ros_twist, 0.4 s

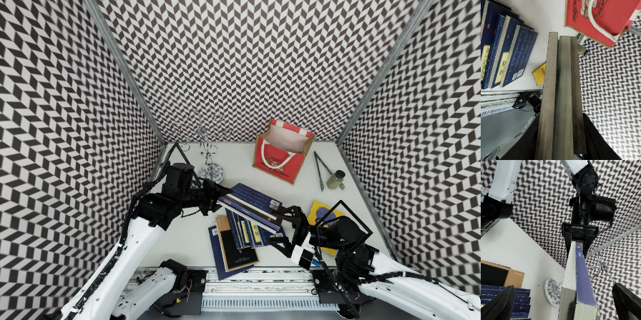R 114 -29 275, 16 99 6, 55 -14 83, 92. L 224 114 271, 32 -77 -55, 56 -31 77, 34. Camera -42 64 796, 63 1 -78, 0 -100 -1

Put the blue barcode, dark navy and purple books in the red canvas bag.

right_twist: {linear: {x: -0.001, y: 0.003, z: -0.012}, angular: {x: -0.04, y: 0.03, z: 0.01}}
right_gripper: {position: 0.093}
left_twist: {linear: {x: 0.000, y: -0.001, z: 0.001}, angular: {x: -0.01, y: 0.01, z: 0.00}}
left_gripper: {position: 0.000}
